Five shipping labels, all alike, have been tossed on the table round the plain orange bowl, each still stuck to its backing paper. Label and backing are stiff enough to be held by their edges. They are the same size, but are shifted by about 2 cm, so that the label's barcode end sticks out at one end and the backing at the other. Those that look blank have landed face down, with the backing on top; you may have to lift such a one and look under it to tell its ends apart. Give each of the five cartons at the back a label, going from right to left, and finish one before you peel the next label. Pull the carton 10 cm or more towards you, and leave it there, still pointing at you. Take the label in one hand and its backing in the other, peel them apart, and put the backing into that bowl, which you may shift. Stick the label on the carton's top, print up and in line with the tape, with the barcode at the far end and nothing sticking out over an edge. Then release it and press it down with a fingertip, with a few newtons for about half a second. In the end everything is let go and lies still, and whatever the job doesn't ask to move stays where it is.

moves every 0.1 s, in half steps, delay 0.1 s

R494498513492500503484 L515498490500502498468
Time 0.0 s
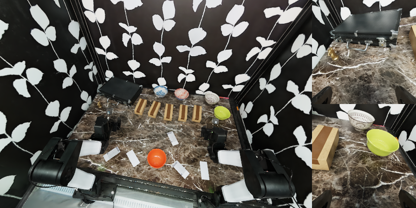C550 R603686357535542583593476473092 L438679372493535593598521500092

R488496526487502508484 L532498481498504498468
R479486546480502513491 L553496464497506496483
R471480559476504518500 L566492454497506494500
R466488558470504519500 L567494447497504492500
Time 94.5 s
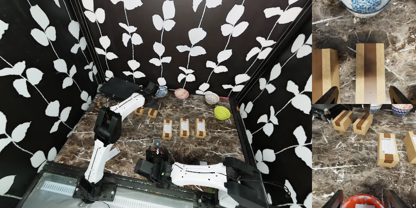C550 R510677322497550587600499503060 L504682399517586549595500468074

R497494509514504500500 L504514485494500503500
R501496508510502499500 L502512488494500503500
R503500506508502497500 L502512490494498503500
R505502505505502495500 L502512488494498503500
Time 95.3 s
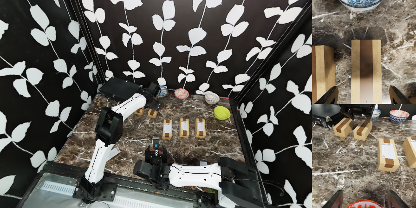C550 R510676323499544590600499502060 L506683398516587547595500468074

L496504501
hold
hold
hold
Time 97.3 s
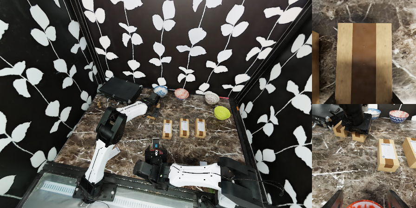C550 R510676323499543590600499502060 L505698390513587547596501471057

L500482423499492496490
L497482426501490496490
L495480426503490495490
L492480410502488498490
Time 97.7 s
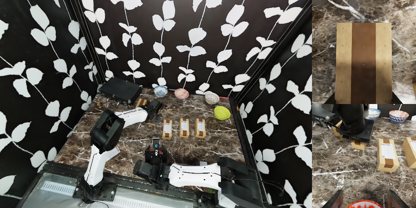C550 R510676323499544590600498502060 L505698378511588547597501475057

L497480426502492498490
L497480428504490497490
L491480425504488497490
L489480413504486497490
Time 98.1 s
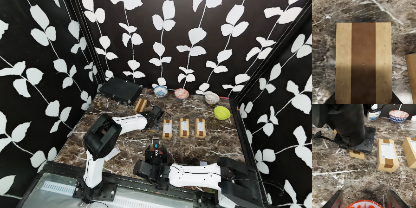C550 R510676323499544590600498502060 L505698365509588547598501479057

L493478428503490495490
L494478458503492495490
L492478487503494495490
L492478501504494497517
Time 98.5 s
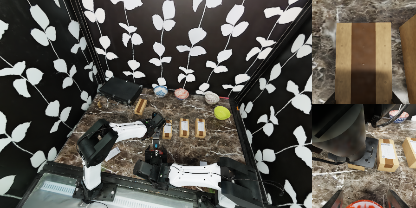C550 R510676323499544590600498502060 L505698356508588547598501481057

L491478507504496497517
L491438509504498497512
L495398509
L473390496500506500500
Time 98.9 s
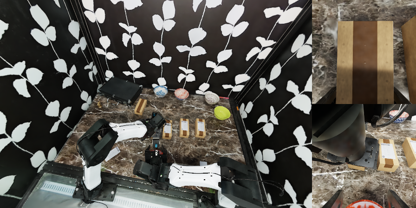C550 R510676323499544590600498502060 L505696356506589546598502482072

L450396479496516501500
L421438457489524508500
L410476443481530511500
L411502435476532514500
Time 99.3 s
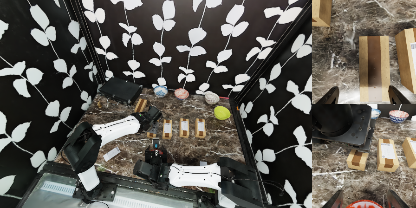C550 R510676323499544590600498502060 L496683354508589545597502477072

L417508434475534512500
L422502437479536509500
L424500437481538507500
L426502436481538507500
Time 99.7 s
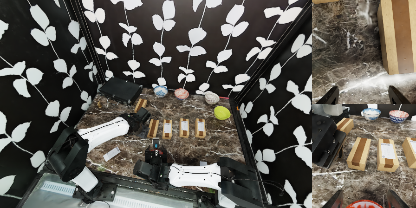C550 R510676323499544590600498502060 L482686346506594533594506465072

L426506436481538507500
L428510436481538507500
L428512436481538505500
L428514436481538505500
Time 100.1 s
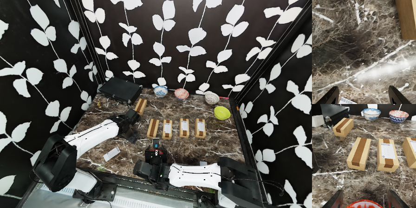C550 R510676323499544590600498502060 L469688339505597524588507453072

L430516438481538505500
L434520437479540505500
L443522442478540503500
L453522446480536503500
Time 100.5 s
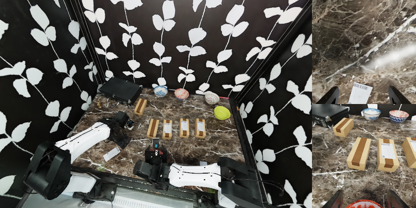C550 R510676323499544590600498502060 L457692333502599514580507441072

L469514456486530500500
L480514465484534500500
L487514470480538503500
L492512475482532501500
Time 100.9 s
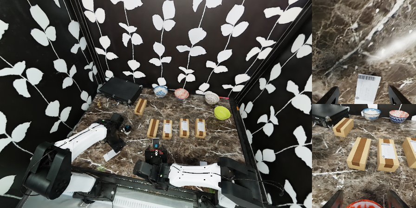C550 R510676323499544590600498502060 L452695329500600506571505430072

L497516478486522500500
L500512486493512497500
L502512490495508497500
L502518490495506497500
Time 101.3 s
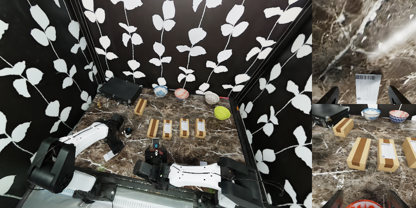C550 R510676323499544590600498502060 L452697328498600502566503425072

L502520486495504497500
L502518486497504494500
L502516488497504494500
L502512490497504494500
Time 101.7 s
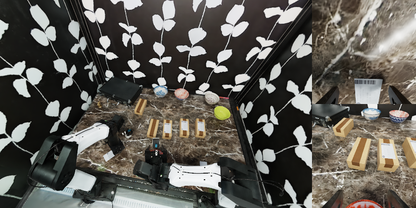C550 R510676323499544590600498502060 L451700327498600501565502424072

L502508490497502496500
L502506488
L502504486497502496500
L502504484495502497500
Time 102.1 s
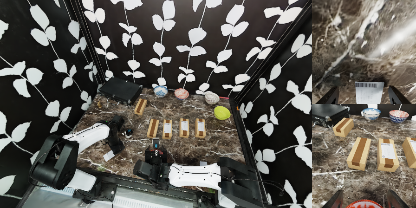C550 R510676323499544590600498502060 L452700328498600502565503424072

L502504484495502497500
L502502488497502496500
L503498491
L503496495
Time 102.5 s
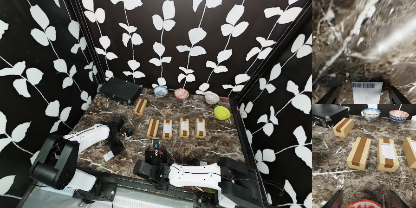C550 R510676323499544590600498502060 L451702326498600500564501423072

L504494499
L502496500
hold
hold
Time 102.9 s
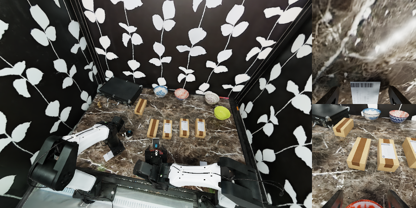C550 R510676323499544590600498502060 L452701326500600501564501423072

hold
hold
L498510498498500500484
L498520498498500500484
L500520500500500500491
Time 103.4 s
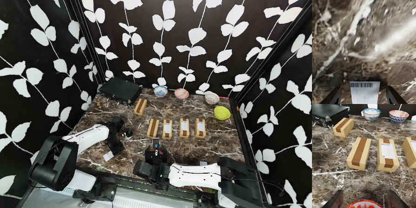C550 R510676323499544590600498502060 L452701326500600500564500423061

L503518504
L503514508
L503510508
L503510506500500500471
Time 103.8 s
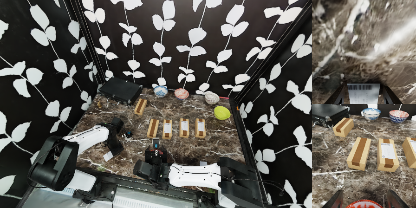C550 R510676323499544590600498502060 L451703325500600500564500423057

L503510508500500500471
L503508506500500500485
L501506506498500500489
L501488504498500500489
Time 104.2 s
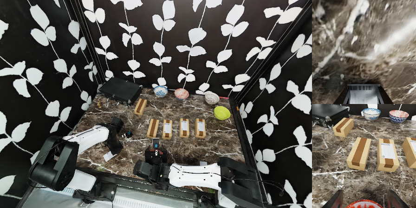C550 R510676323499544590600498502060 L452703325500600500564500423040

L501470504498500500489
L514444510500490500490
L525420516500482500490
L546418523502472500490
L560424521500466500490
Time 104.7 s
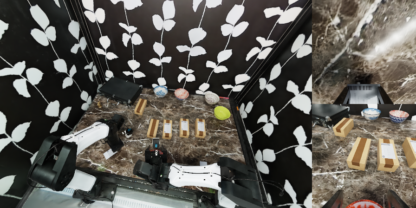C550 R510676323499544590600498502060 L455694329500600501568501426040

L567438516496462501490
L548460507494466503490
L550470511492464503490
L557472514494462503490
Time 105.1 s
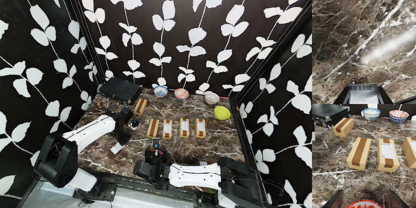C550 R510676323499544590600498502060 L464687332501600502576501435040

L573466525496462503490
L558472522498468502490
L558474520498466502490
L560478521496464503490
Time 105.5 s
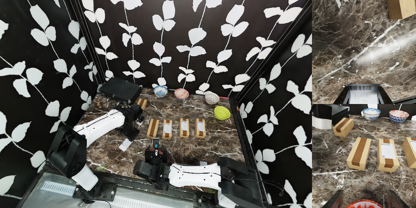C550 R510676323499544590600498502060 L474684337501600501584500446040

L575476527496462503490
L560480521498468502490
L558480520498466502490
L560480519497464505490
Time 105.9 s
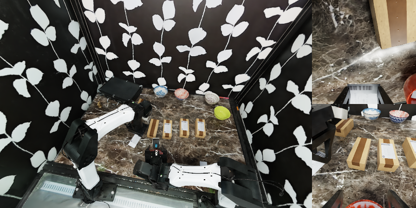C550 R510676323499544590600498502060 L486681342501600501591499459040

L573478527497462505490
L558484520499468504490
L546486511497468505490
L535488507497470505490
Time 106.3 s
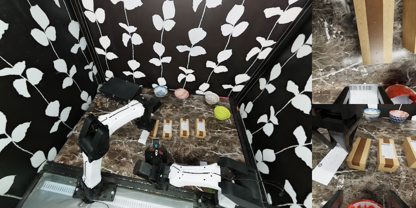C550 R510676323499544590600498502060 L497679347501600501596499472040

L538486512497472505490
L536490509497476505490
L527492504497478505490
L520494499497482507490
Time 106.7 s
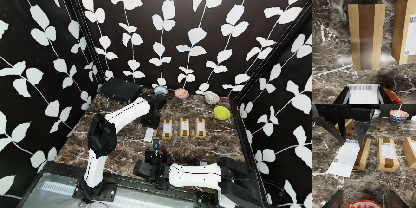C550 R510676323499544590600498502060 L503677350502600502598498482040

L512496496497486507490
L512494498497484507490
L512494500499480504490
L514494502499476504490
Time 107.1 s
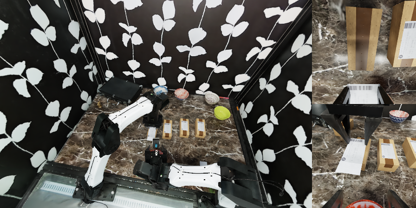C550 R510676323499544590600498502060 L506677350501600501599499490040

L514494500499474504490
L514496500499476504490
L508498497499482504490
L503500495499488506490
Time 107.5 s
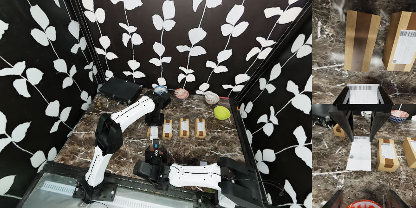C550 R510676323499544590600498502060 L508676351502600501600498500040

L499500494499494506490
L501500496499496504490
L501500496
hold
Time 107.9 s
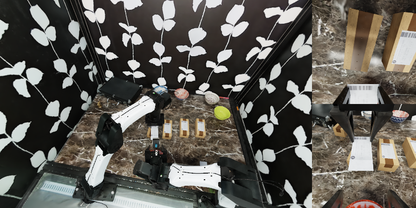C550 R510676323499544590600498502060 L508676351501600500600499502040

hold
hold
hold
hold
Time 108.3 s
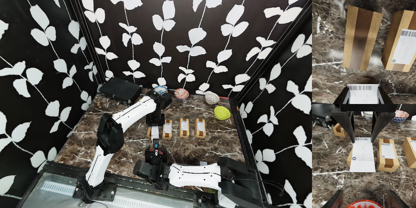C550 R510676323499544590600498502060 L508676350500600499600500503040

hold
hold
R497498519
R492496538
R489496558
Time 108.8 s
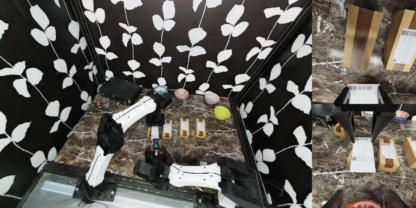C550 R509676323498544590600498503060 L508676350500600499600500503040

R489494573
R486490555
R483488533503494506500
R482488515503494506500
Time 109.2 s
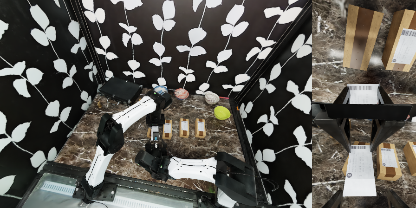C550 R510677332501544590600497501060 L508676350500600499600500503040

R485490508503496506500
R491494505501498504468
R495494505501500504468
R496496501500500502483
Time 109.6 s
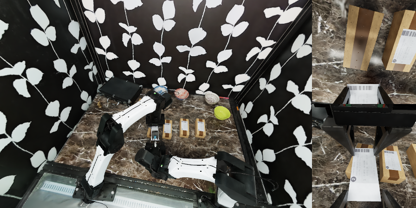C550 R509676333498544590600498503043 L508676350500600500600500503040

R495494497500500502489
R495500495509500503489 L500498500
R497506494516500502489 L500494500
R499520490527500502490 L500490500
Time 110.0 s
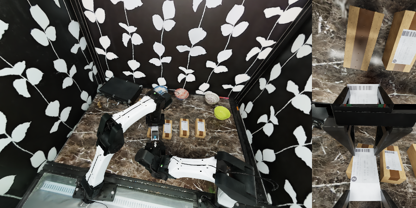C550 R508676333498542591600499503040 L508676350499600500600501503040

R500530484533500501490 L502486500
R504518459518500499490 L503500530500506498490
R505492443505502503490 L496518553498510500490
R505470443495504507490 L495532557496514503490
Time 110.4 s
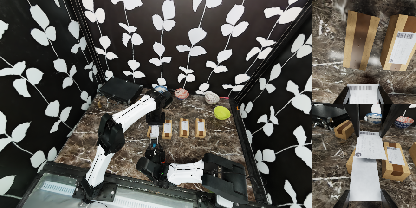C550 R508683328496536593600495507040 L509674353501600502600499502040

R516462433487504506490 L484548553496516503490
R524460430483506505490 L484552541496518503490
R531466426480506501490 L491550536498520500490
R533478434481504497490 L497546535500518500490
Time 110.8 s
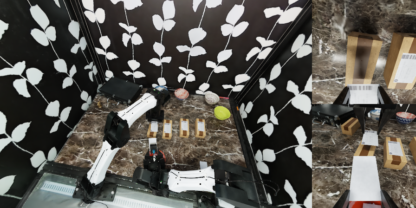C550 R506678317492541591600499509040 L508681361499600500600501496040

R536494446479504495490 L500538528502518498490
R536502454479504495490 L501524522504518497490
R530502461479504497490 L502514516503516495490
R523496466482502499490 L500516510502514498490
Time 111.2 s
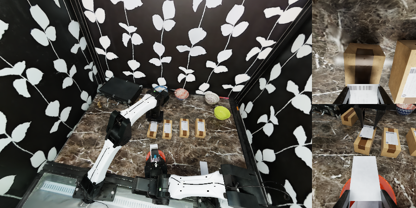C550 R508678309493550587600497509040 L508687365499600500599501488040

R520492471484502500490 L497520507500512500490
R517490477488502502490 L494522503498510500490
R513494482484502502490 L494518501498508500490
R512500486478500501490 L494518501
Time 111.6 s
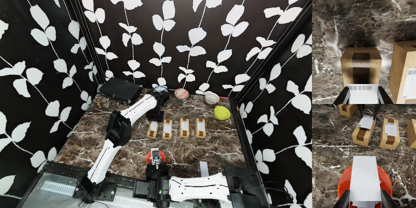C550 R510680305493557582599497510040 L508688366500600501598500483040

R510502488474498502490 L494514501
R509498493478498501490 L494512501
R510494497486500500490 L494512499
R510490499494500499490 L494508499
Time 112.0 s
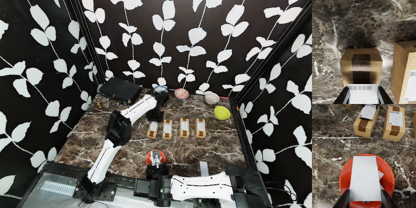C550 R510682303492565576599500512040 L508689366500600501598500481040

R510488499 L498504500
R510486500
R510484502
R509486503
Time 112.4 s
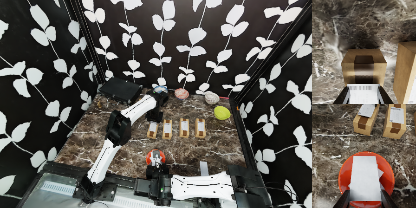C550 R510682303491567574599499512040 L507690366499600500598501481040

R507490503
R504496501
hold
hold
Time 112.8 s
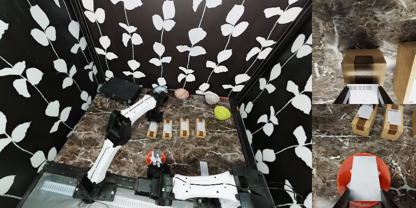C550 R511681303492567574599499512040 L507690366499600500598501481040

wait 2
R496512503 L502510498
R494528503 L502522498
R494544503 L500524498
R498562502 L502514500
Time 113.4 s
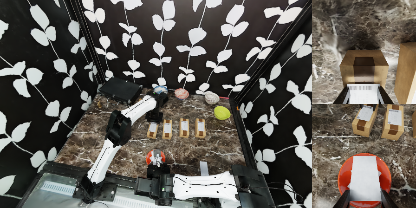C550 R510681303491566574599501511040 L507692366499600500598501481040

R504560501 L502512500500498500514
R506546499 L502508500500500500511
R502528500 L502480502504500497508
R504522499 L505452505509500493500
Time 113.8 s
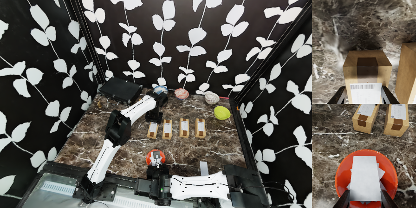C550 R510685303491566574599501511040 L506691366499600500598501481051

R508522499499500494514 L493450497509498493515
R510522499499500494512 L484450486511498492515
R508520499499500494509 L477456479509500493528
R506514499 L479464483509500493521
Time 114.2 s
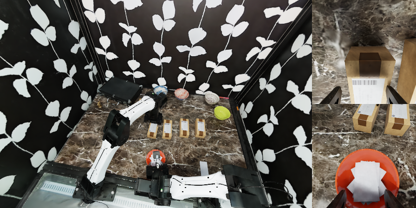C550 R510686303491566574599501511051 L505691363499600500598501481070

R504496499 L492472499509500493511
R504486499 L499478506507500495500
R504478499 L503478510507500495500
R502472500 L501478508505500495500
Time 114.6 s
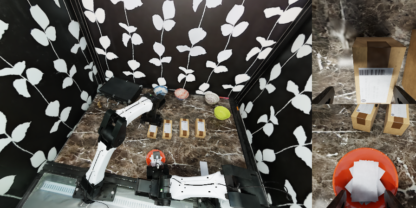C550 R511687303492567574599499511051 L502691361499600500598501481086

R496464501 L501480506506500497500
R496460501 L499482504
R496460501 L498484502
R496460501 L498486502
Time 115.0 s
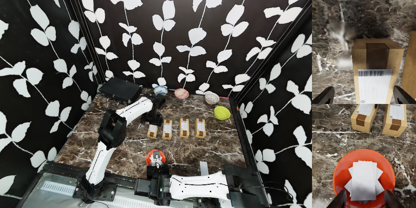C550 R511684303493567574599498511051 L503691362500600501598500481086

R498466500 L500484502
R496470501 L501480504
R498476500 L501480504
R496478501 L501480504
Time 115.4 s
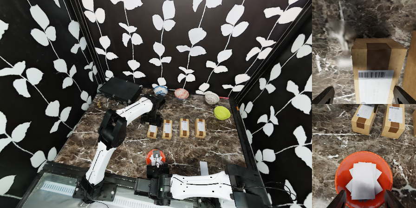C550 R511683303493567574599497511051 L503692362500600500598500481086

R496478501 L501480504
R496478501 L501480504
R496480501 L500480502
R496488501 L500482502
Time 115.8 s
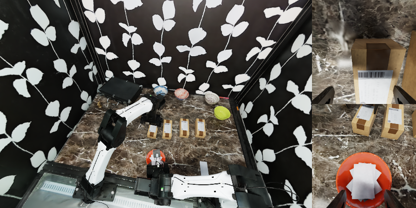C550 R511681303492567574599499511051 L503691362500600501598500481086

R498496500 L500486502
L500494500
hold
hold
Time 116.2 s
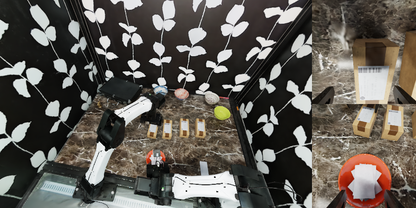C550 R511680303492567574599499511051 L503689362502600503598499481086

hold
hold
L498502500498500500460
L498502500498500500460
